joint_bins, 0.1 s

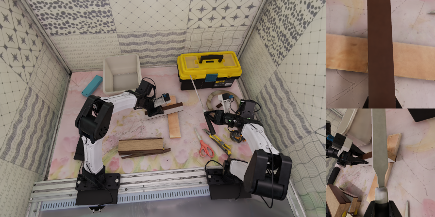R joints -14 64 31 -19 -56 -1, 271 -229 152, 53 72 -44, 35 -66 -67, 18. L joints -32 116 75 -21 27 41, 353 -2 58, 10 -62 -78, -98 -18 2, 22. Camera -158 9 920, 52 -2 -85, -4 -100 0

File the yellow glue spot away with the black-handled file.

129 129 132 129 132 125 0 126 124 130 125 124 123 0
